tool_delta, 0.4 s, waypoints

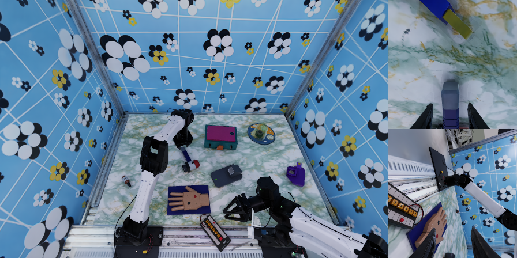R 132 741 179, -95 19 -26, -24 -95 20, 44. L -63 836 560, -1 100 -3, 91 2 41, 42. Camera 883, 0 77 64, 100 0 0

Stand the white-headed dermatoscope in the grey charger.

R500500500500500500499 L500503519498492500499
